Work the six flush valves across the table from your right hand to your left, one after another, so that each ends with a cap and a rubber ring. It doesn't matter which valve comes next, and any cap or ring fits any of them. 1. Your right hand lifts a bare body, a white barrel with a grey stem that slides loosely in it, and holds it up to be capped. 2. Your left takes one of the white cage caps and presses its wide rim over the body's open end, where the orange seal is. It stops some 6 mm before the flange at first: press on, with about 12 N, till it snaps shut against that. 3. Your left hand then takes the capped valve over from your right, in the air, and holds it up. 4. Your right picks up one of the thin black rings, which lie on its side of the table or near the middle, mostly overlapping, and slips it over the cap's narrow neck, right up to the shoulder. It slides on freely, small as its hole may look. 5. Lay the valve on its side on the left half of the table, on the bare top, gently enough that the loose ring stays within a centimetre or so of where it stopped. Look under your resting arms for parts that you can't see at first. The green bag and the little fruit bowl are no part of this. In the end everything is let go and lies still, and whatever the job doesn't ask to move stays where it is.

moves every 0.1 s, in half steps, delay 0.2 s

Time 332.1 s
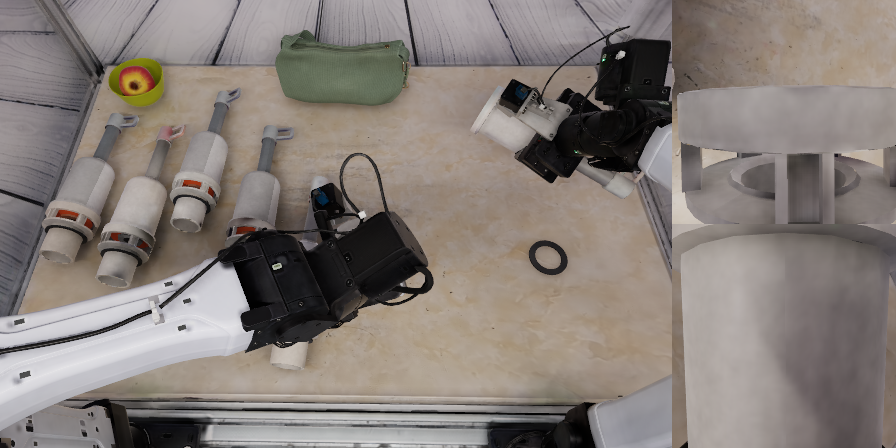C562 R576638362485578560552454572070 L508631302539582542588453510051

R354446453568408493490 L423406383465598428490
R353446449567408499490 L414402374465598424490
R352446444567408509490 L430420395470584435490
R351444440567408515490 L447436417475568444490
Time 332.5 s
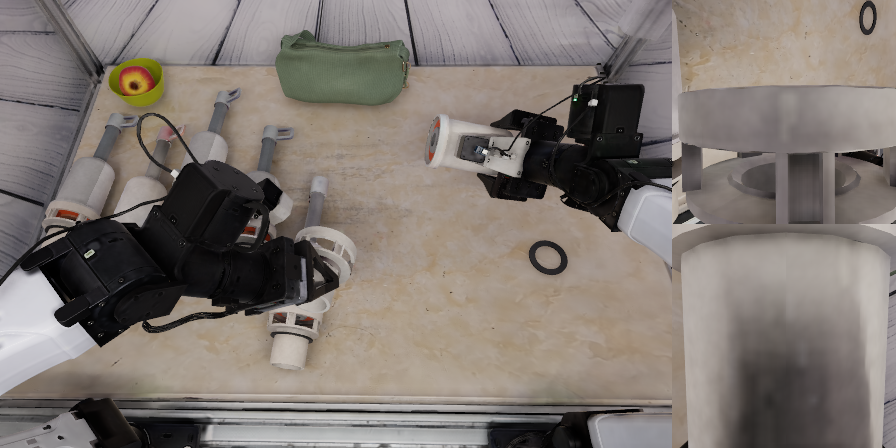C562 R555634354461564566516434573070 L490621294571570508571430495051

R352444434565408523490 L489456468492542463490
R353442429565408529490 L517466515509520476490
R356446424559408535490 L533472533517510482490
R358456419553408537490 L537474542519506485490
